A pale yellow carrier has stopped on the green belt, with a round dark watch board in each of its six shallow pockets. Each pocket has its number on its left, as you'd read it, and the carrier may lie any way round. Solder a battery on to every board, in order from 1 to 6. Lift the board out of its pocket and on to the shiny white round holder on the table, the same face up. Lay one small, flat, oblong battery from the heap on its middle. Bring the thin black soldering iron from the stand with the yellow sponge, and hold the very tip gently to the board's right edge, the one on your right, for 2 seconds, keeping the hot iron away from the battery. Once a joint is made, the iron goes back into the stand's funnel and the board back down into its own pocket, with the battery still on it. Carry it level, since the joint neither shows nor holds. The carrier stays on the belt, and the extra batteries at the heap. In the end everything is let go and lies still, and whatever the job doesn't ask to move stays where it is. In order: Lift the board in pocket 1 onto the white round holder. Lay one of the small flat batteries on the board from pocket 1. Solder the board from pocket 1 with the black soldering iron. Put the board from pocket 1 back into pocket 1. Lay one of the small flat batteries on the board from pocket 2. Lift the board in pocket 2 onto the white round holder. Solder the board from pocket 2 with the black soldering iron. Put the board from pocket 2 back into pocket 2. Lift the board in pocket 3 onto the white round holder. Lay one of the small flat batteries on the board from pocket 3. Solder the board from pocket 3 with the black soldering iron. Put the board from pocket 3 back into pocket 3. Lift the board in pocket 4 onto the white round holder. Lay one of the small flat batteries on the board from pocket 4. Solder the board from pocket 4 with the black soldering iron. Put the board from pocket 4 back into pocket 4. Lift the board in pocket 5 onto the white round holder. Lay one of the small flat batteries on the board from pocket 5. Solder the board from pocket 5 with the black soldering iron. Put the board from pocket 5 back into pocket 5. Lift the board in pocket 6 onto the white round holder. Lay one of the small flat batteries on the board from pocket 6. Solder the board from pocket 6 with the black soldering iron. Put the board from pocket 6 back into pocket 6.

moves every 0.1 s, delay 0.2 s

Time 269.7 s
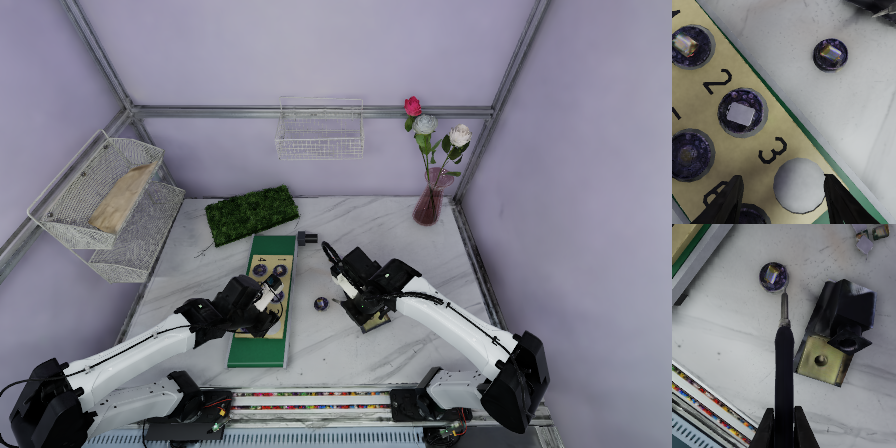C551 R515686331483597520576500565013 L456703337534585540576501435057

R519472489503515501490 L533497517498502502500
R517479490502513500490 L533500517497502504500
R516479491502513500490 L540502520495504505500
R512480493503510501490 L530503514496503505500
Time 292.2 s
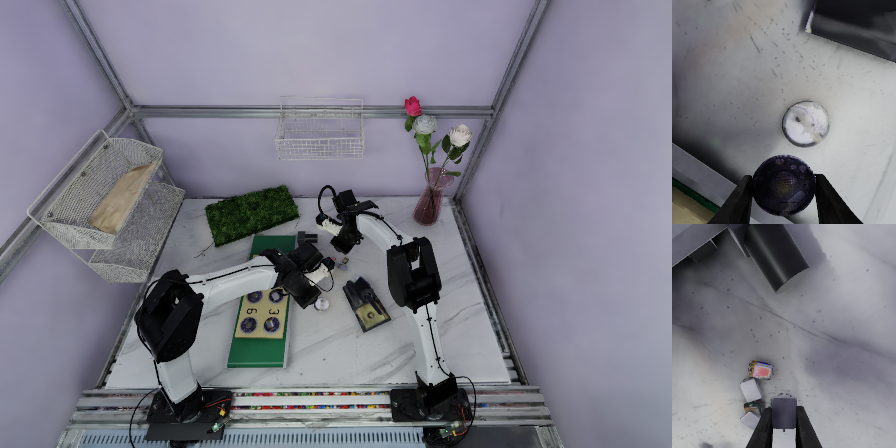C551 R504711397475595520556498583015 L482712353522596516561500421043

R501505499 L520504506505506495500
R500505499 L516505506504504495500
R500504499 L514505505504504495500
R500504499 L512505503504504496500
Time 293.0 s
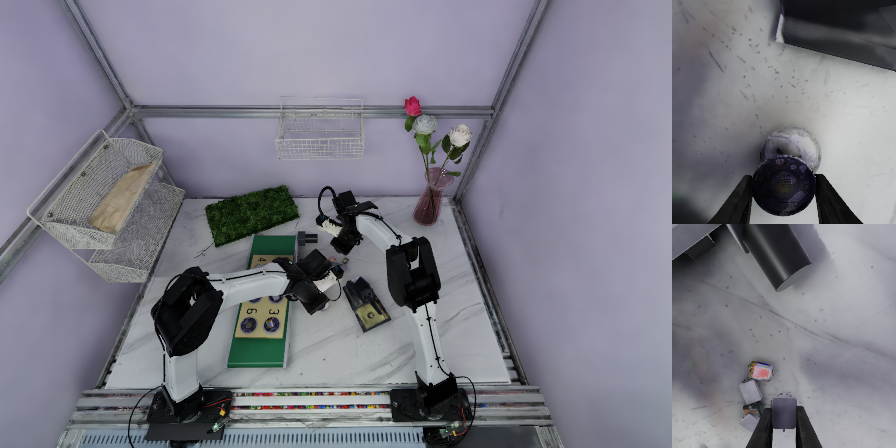C551 R504713397475595519556498583015 L488720352524596516557500418043

L510502502503503497500
L510499502503503497500
L510496502503503497500
L510494503503503496500
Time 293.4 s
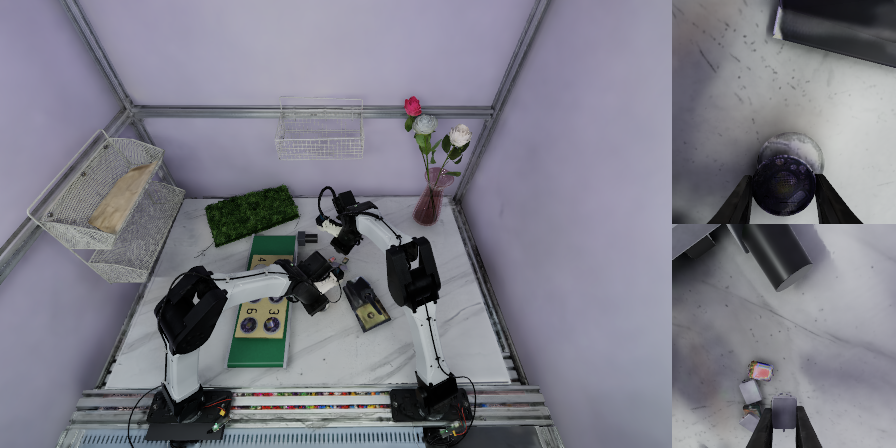C551 R504713397475595519556498583015 L488722352524596516556500417043

L509494503503503497500
L509494502503503497500
L508495502503503497500
L506495501502502497500
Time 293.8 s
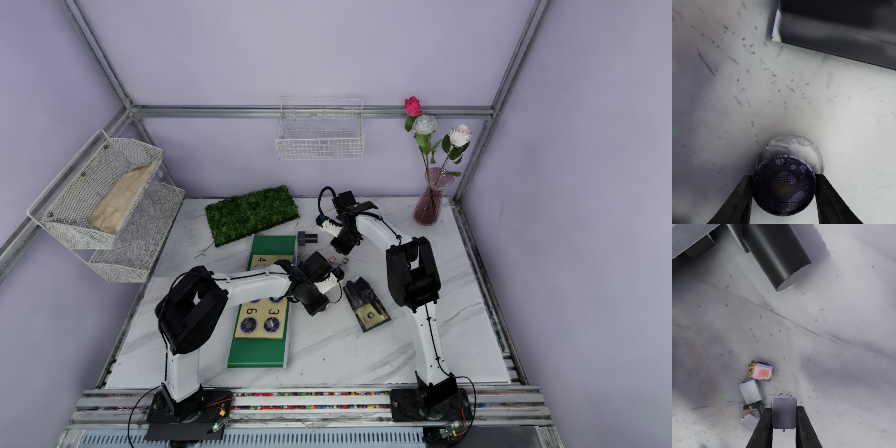C551 R504713397475595519556498583015 L488722353525596516556500417043

L504496502
L501497501
L500498500
L499498500
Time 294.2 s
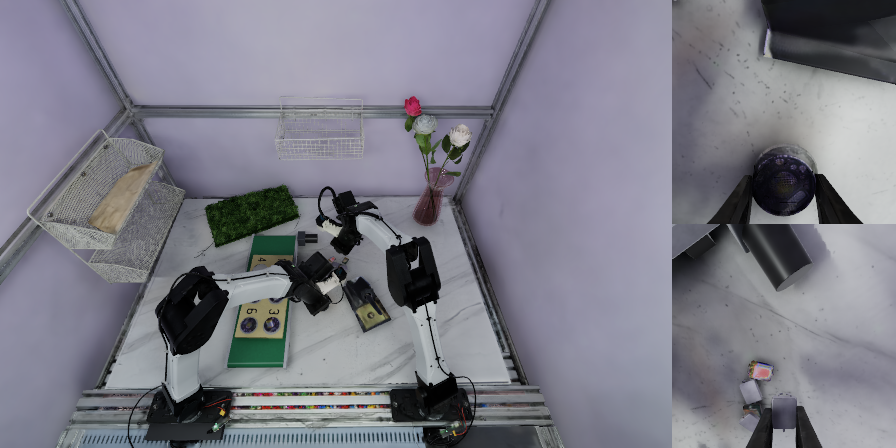C551 R504713397475595519556498583015 L490722353527595517554500416043

L499498500
L499497500
L500497501
L500497501
L500497501
L500497501
L500497501
L500499500
L500501500500500501500
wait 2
L499501500500499501515
L499502500500499501515
L499501500500499501510
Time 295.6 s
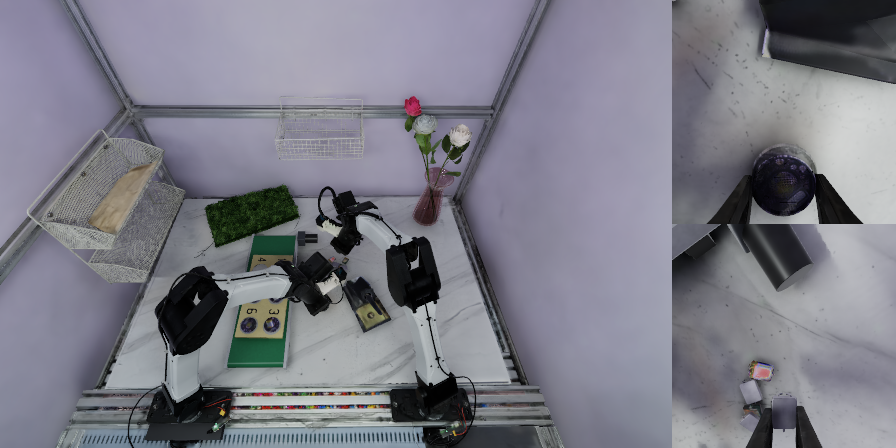C551 R504713397475595519556498583015 L490722353527595517554500416045

hold
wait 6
L501493501
L501485501501500499500
L500470501502500497500
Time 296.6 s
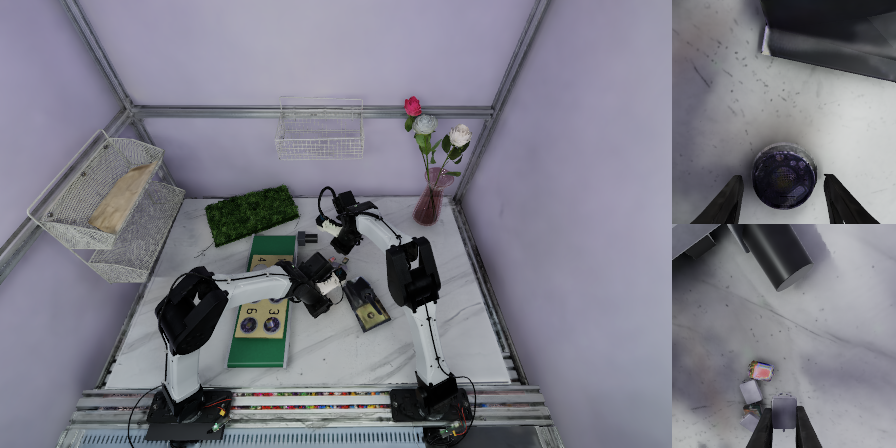C551 R504713397475595519556498583015 L490722352527595517554500416057

L499456501503499496500
L500459502504499496500
L492462499505497495500
L481473493504495495500
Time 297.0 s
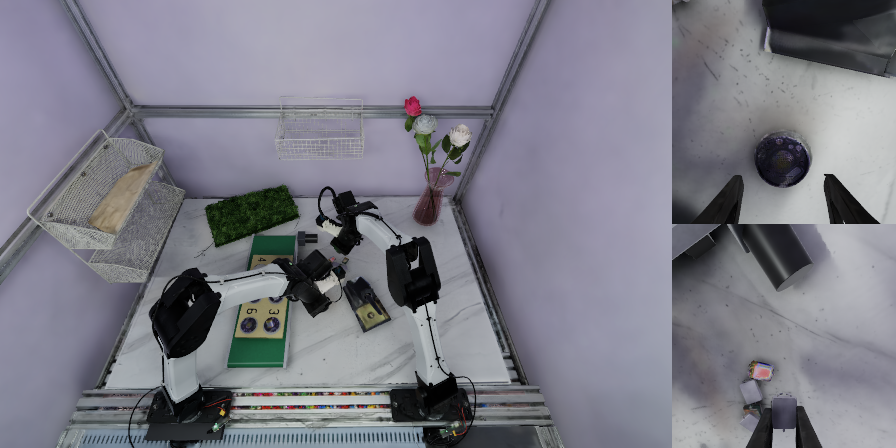C551 R504713397475595519556498583015 L489716352527595518554500416057

R499496498500502500500 L467479485504493495500
R498491495501503500500 L461481483504491495500
R498488494502504500500 L464481488505490494500
R495482487503507501500 L466484492507489492500
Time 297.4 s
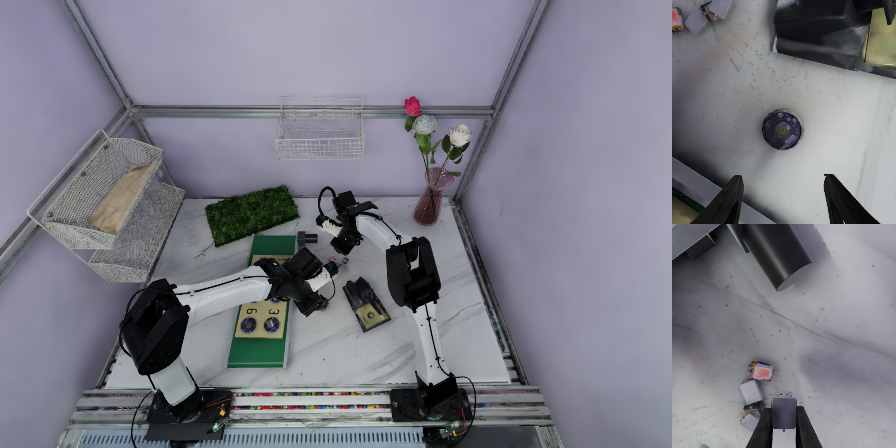C551 R504713397475595518557499582015 L484707348531593522557501418057

R493472485506510502500 L465489492507489492500
R492467487508511502500 L466494492506489493500
R489467483508515502500 L468495493506489493500
R489473478507519502500 L470497494507490493500
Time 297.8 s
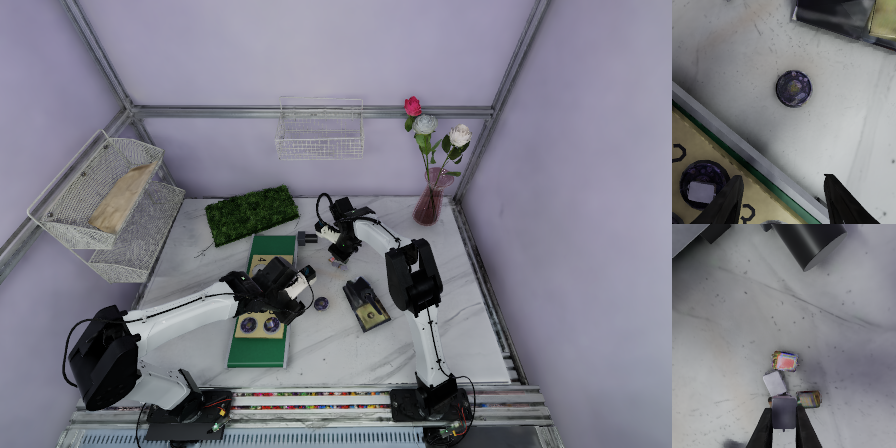C551 R502713389477596516561501579015 L471702342533590529565501424057

R492481479505519501500 L475499496506491494500
R491482477504520501500 L478500498505492495500
R491482478505523502500 L482500500505493495500
R493483481505521502500 L485501500504494496500
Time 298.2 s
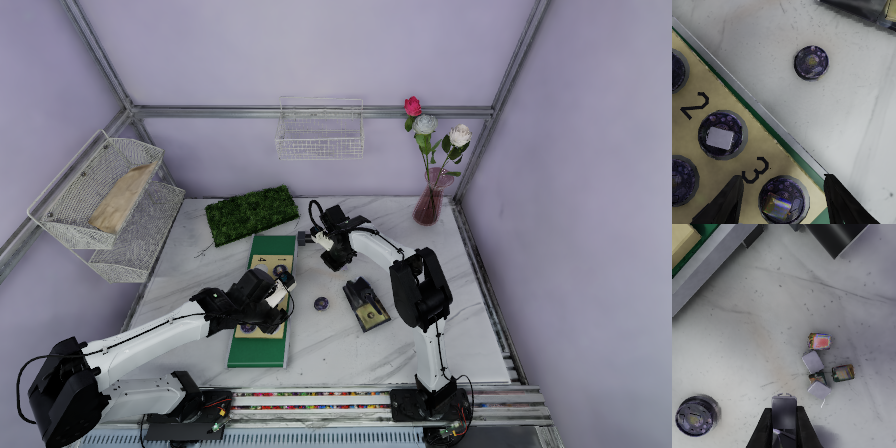C551 R498709379479596520571501571015 L461701337535587536571501430057

R492484478505522502500 L488501501503496497500
R490486478506523502500 L492500503503496497500
R493489481505521501500 L494502503502497498500
R492491478505522501500 L496502502502498498500
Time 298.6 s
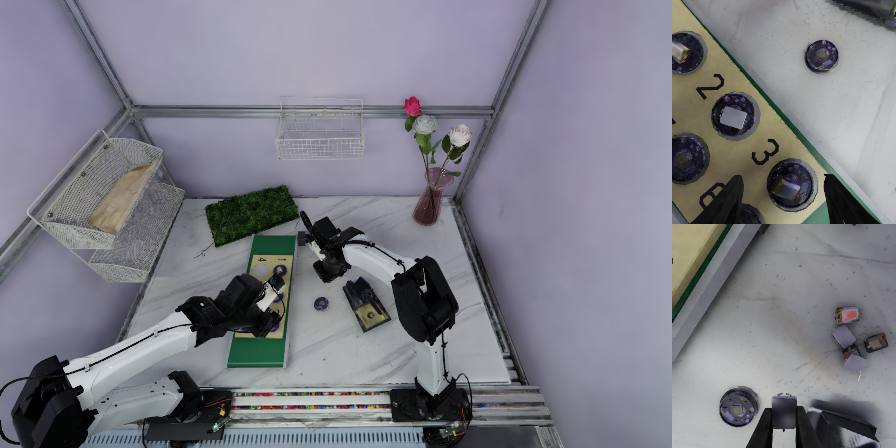C551 R494707368483596522582502557015 L456701336535585540575500433057

R492491477505524502500 L498500504502498498500
R496491484505520501500 L499500505
R495494487505518502500 L499500505
R497499491505517501500 L499500505
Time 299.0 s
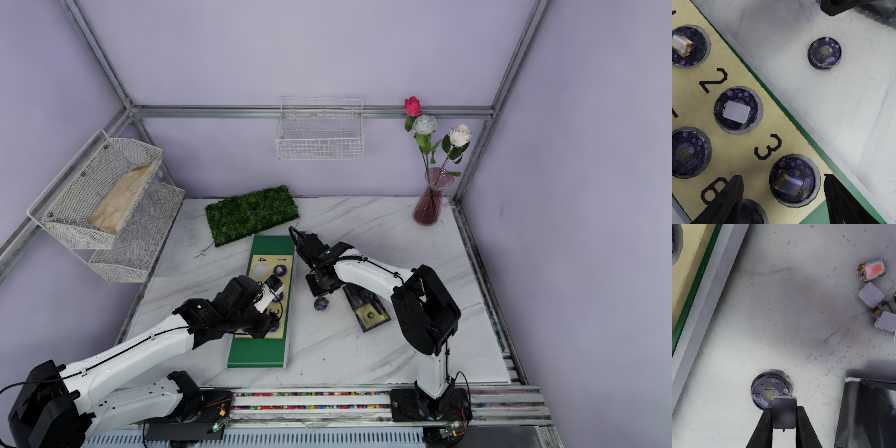C551 R490709357488596523591501542015 L455702335535585540575500434057

R501499495505514501500 L499500504
R500503500505510500500 L500500503
R499504507506507501500 L501499502
R500507510506505501500
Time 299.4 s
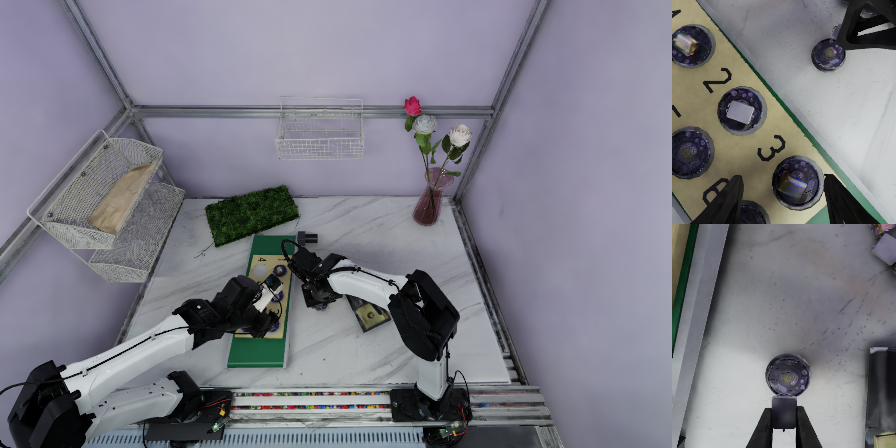C551 R489711351491597523595501531015 L455702336535584541576500435057

R500509508506504500500
R499507508505503499500
R499506509505502499500
R500507509505501498500
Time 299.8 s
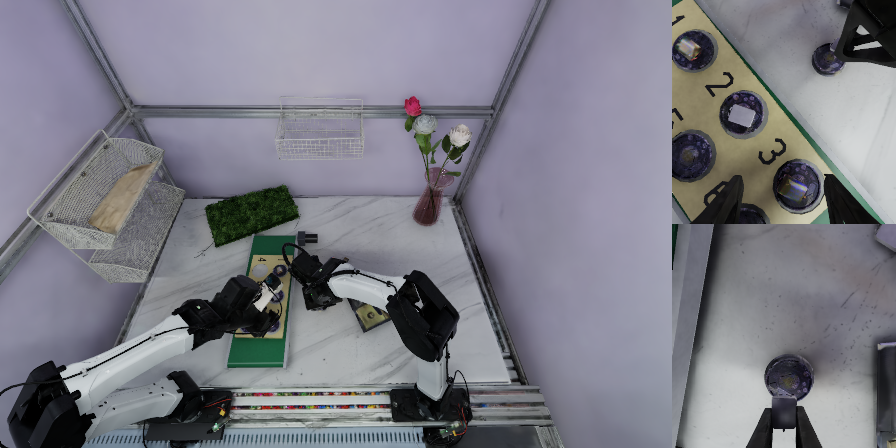C551 R489714350491597525596502527015 L455702337536583542576500435057

R501509508504501498500
R502510508504501497500
R501508508504501497500
R502506507504501497500
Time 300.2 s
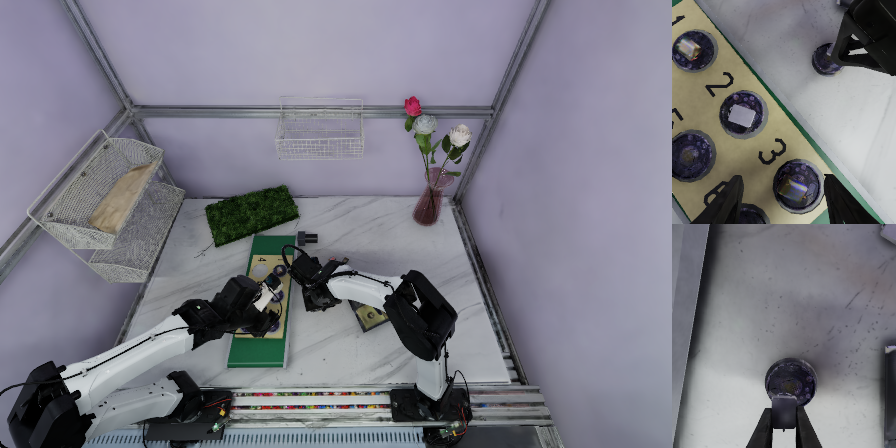C551 R489716351491596525596502526015 L455702337536583542576500435057

R502506507503501497500
R502504507503501497500
R502504507503501498500
R502501507504501498500
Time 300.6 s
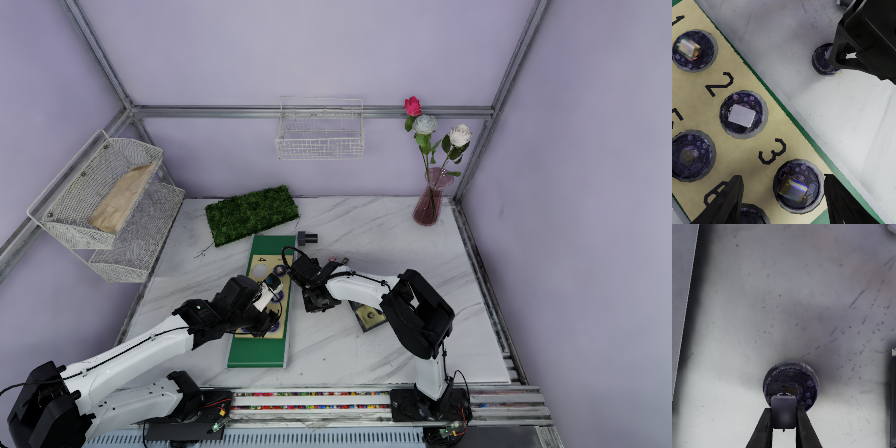C551 R489718351492597525597501526015 L455702337536583542576500436057

R501500507504501498500
R502500507504501498500
R502500507504501498500
R501500506503501499500
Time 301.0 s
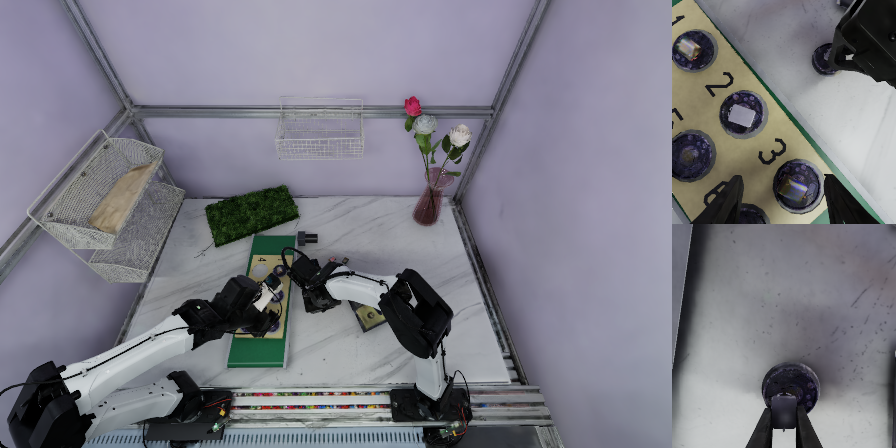C551 R489719351493597524597501526015 L455702337536583542576500436057

R501501505
R501501503
hold
hold
